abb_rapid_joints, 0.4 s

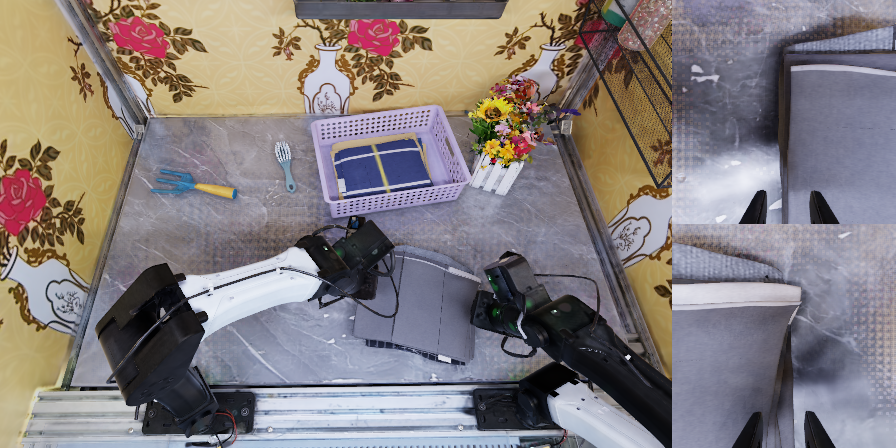R joints 26 49 24 -42 4 39, 174 -240 45, 39 8 -92, -23 -95 -18, 27. L joints -55 96 63 -36 -5 -43, 228 6 78, 30 -24 -92, -23 -96 18, 27. Camera -86 44 839, 51 0 -86, -1 -100 -1
T_ROB_R: MoveAbsJ [26.0,48.7,23.6,-42.4,4.0,39.1], vmax, fine, tool0;
T_ROB_R: g_MoveTo 27.3;
T_ROB_L: MoveAbsJ [-54.9,96.0,63.2,-35.8,-5.3,-42.7], vmax, fine, tool0;
T_ROB_L: g_MoveTo 27.4;

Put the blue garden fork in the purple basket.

T_ROB_R: MoveAbsJ [26.2,47.2,31.8,-52.4,4.2,39.2], vmax, fine, tool0;
T_ROB_R: g_MoveTo 28.5;
T_ROB_L: MoveAbsJ [-52.2,93.2,68.8,-44.7,-7.3,-44.2], vmax, fine, tool0;
T_ROB_L: g_MoveTo 27.6;
